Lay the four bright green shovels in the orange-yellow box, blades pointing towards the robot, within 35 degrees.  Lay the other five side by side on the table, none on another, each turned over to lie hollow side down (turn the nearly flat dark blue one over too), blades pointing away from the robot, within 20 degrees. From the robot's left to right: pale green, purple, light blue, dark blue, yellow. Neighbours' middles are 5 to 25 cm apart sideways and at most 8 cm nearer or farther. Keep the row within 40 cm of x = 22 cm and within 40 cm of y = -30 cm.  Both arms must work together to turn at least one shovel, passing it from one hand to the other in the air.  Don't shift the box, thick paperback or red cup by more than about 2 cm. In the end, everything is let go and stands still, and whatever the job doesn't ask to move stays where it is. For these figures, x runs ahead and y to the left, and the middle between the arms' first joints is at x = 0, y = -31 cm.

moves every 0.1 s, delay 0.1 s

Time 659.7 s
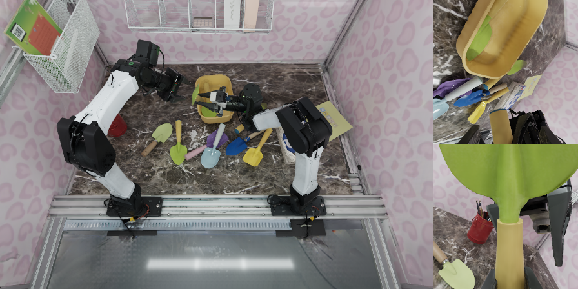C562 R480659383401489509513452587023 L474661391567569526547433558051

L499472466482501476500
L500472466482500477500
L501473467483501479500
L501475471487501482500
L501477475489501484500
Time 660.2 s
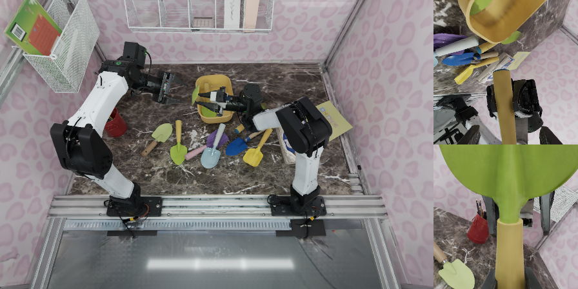C562 R480659383401489509513452587023 L472655383582556513529440575051

L501479478491501486500
L501480479492501488500
L501481480493500489500
L501482482495500490500
L501482482495500490500
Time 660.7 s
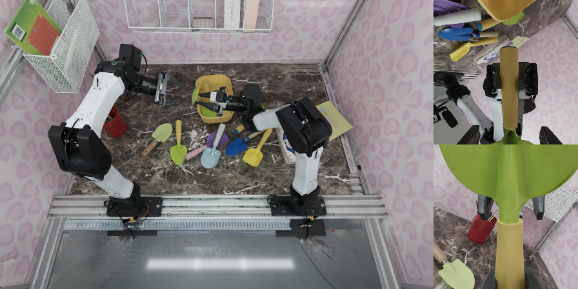C562 R480659383401489509513452587023 L472651379587548507522448583051

L500482483495500490500
L500484486496501492500
L500486488498501494500
L501488489500501495500
L500488491502501496500
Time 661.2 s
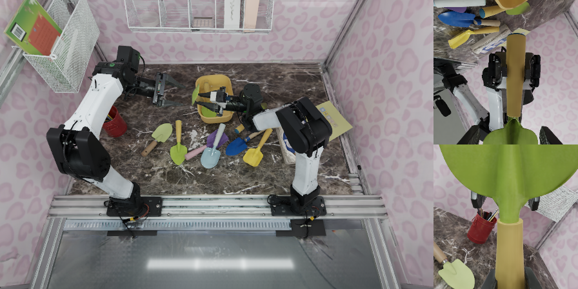C562 R480659383401489509513452587023 L472649376590544505518453586051

L500488492502501496500
L500488491502501496500
L500490492502501496500
L500494494
L500498498
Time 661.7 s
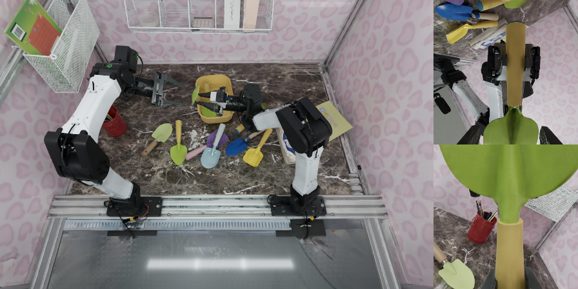C562 R480659383401489509513452587023 L472647374591541505517451586051

hold
L500502501
L500502501
L500502501
L500501502
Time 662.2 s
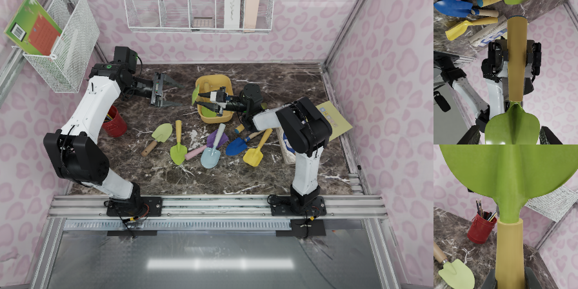C562 R480659383401489509513452587023 L472646374592540505517451586051

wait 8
L506504504
L512506506501500501500
L524511509502500501500
L534516510
L532515510
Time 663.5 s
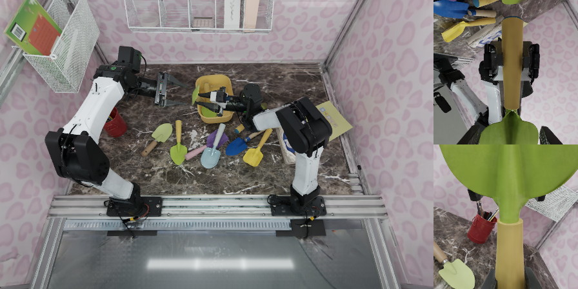C562 R480660382401489509513453587023 L476648375592539504517450585051

L525511511502497501500
L514506511502496500500
L506503509502496500500
L502501506502498501500
L502500504
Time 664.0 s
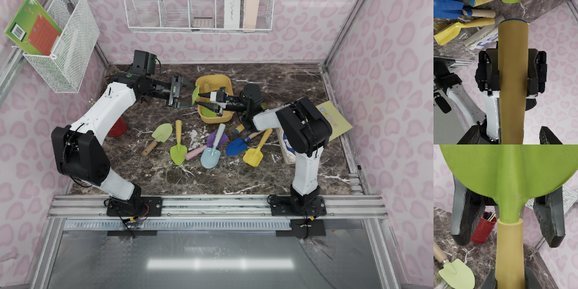C562 R480660383401489509513453587023 L484652376592539504517450585051

L501501502
L501500502
L501499502501499501460
L501499501501499500460
L501498501501500500468
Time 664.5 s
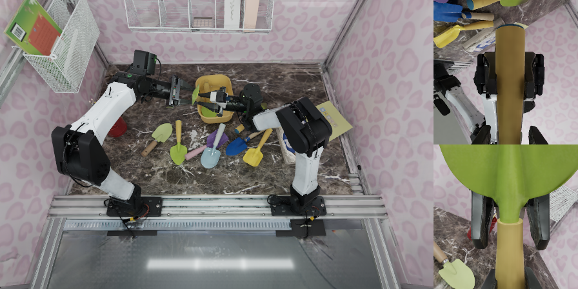C562 R480660383401489509513453587023 L484652377591540506517450585025

L501498501501500500483
L501498501501500500483
L501498501501500500483
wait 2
R499500500500500500525
R499500500500500500525
R499500499500500500521
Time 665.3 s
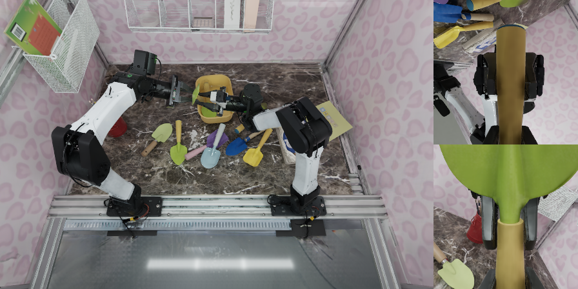C562 R481660383401489509513453587036 L484652377591540506517450585018

hold
L499501499
L499501498
R506501500 L496500498
R513502500 L494499498
R525503500500500497500 L494500500501502502490
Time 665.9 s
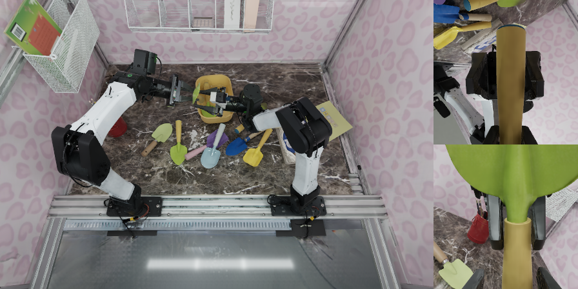C562 R481660382401489509513453587046 L484652378591540507517449584018

R535502499501498496500 L493500504503503504490
R538501501503496490500 L498508513508505510490
R534505501502494484500 L503516519511506515490
R527513499501491478500 L508525523514508519490
R524518500500490475500 L511531523515509522490
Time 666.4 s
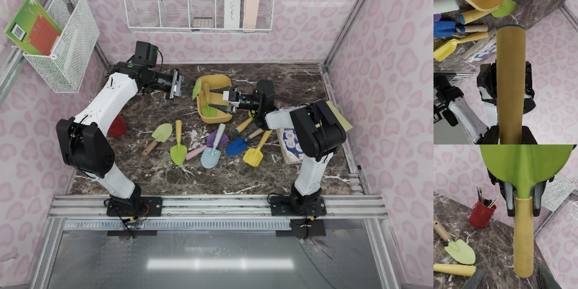C562 R493661384401499511510449586046 L484652384588547507524443578018

R522523500498489473500 L511533523516509523490
R525529497496490472500 L510534525516509524490
R528533493495489470500 L508535526517508524490
R532533492494489469500 L508535527517509524490
R533538493494490468500 L507537527517509525490
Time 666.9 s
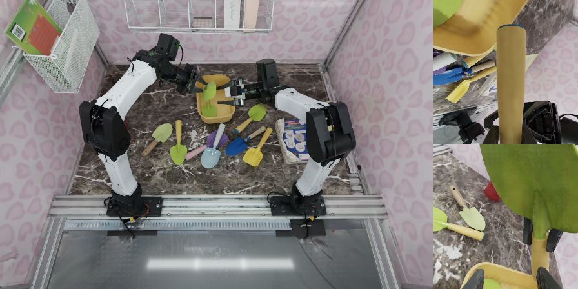C562 R499662388404526504488444582046 L492662395575565510547437561018

R535545492492491467500 L507537529518509525490
R536547489491491467500 L506537529518509525490
R536542487491491469500 L506537529518509525490
R534536489492492470500 L506536531518509525490
R534533491493492471500 L505536531518508525490
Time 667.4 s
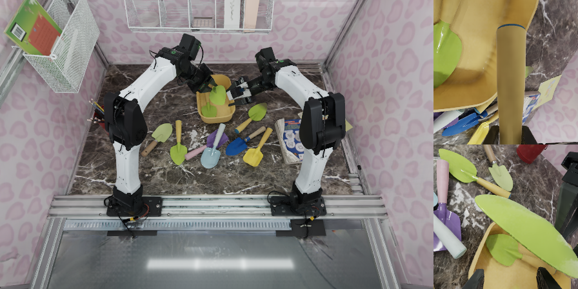C562 R508673391420560498462452579046 L499675406558579519569440540018

R534531492493493471500 L505536531518508526490
R534531494493493471500 L505535532518508526490
R534529494493494472500 L506533533518509525490
R532526494493494473500 L504531531517508524490
R525520491493495480500 L499523522513506519490
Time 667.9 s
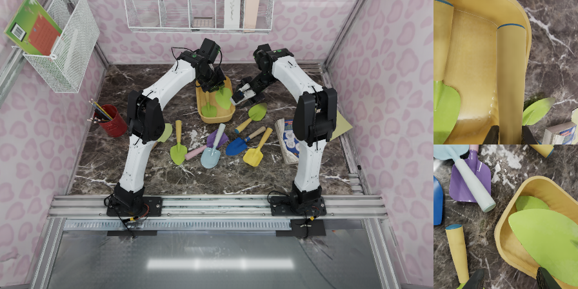C562 R519682393445583494443468575046 L506687418539586531586454519018

R523520491493495480500 L496516516510504515490
R522520491493496480500 L495509514508503511490
R520518492493496482500 L497505513508503509490
R519518492493497483500 L497506509505502507490
R518515491493497485500 L497507505503501506490
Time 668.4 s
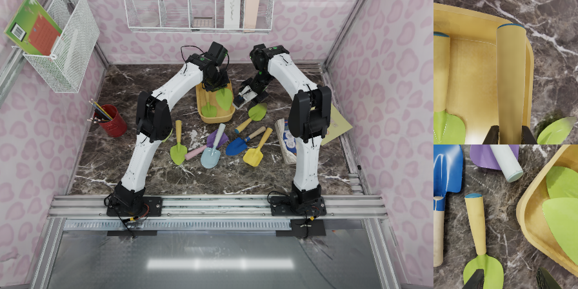C562 R525688394466594493433482572046 L506692423530587539592463511018

R516513491493497487500 L498506503502501505490
R514512491493497489500 L497506503502501504490
R512511491493498490500 L497506502501501504490
R511512491492498490500 L497506502501501504490
R511511491492498490500 L497506501501500503490
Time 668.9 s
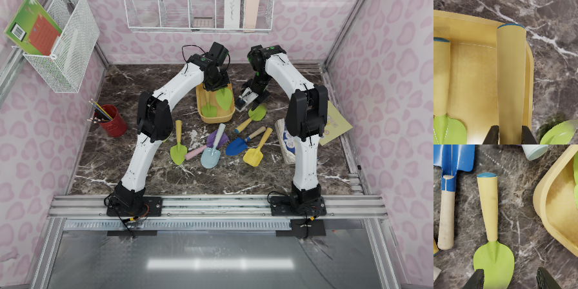C562 R530691395480598493430491570046 L506692423528587540593465509018

R509510490492498492500 L498505500
R507508488492499494500 L499503500
R505506487492499496500 L499502499
R504506487492499498500 L499502499
R503506487492500498500 L499502499
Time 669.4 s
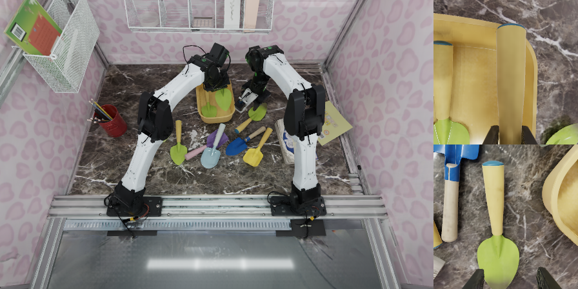C562 R531693396486599493428495569046 L506693424526587541594467509018

R503506487492500499500
R503505489492500499500 L500497500
R502504491494500499500 L500497500
R500501494496500500500 L500497500
R500499497 L500497500
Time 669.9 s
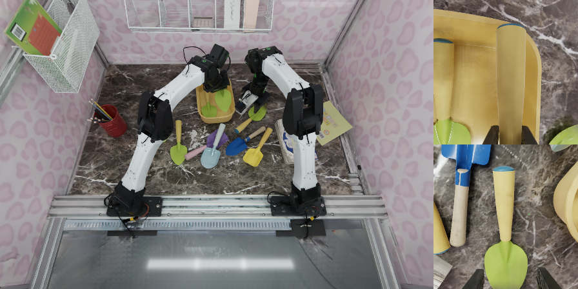C562 R532695393488598487428501569046 L506695424526588541594468509018

R499498499 L500496500
R498498500 L500496500
R499499501 L500496500
L500496500
L500496500
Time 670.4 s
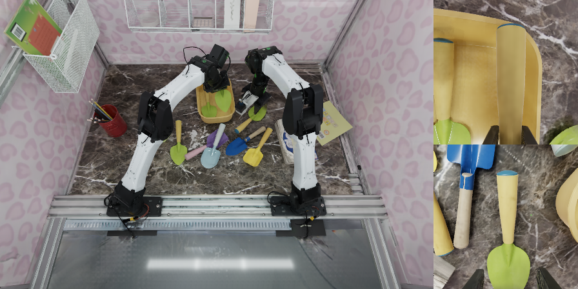C562 R532694392488598485428502569046 L506695424526588541594468509018

L500496500
L500496500
L500496500
L501496500
L500496500
L500497500
L500496500
L501497500
L501497500
L500497500
L501497500
R497508497 L501507500
R495517494501499500500 L502517500499501499490
R493530489 L502529500
R489534488502498500500 L502538500
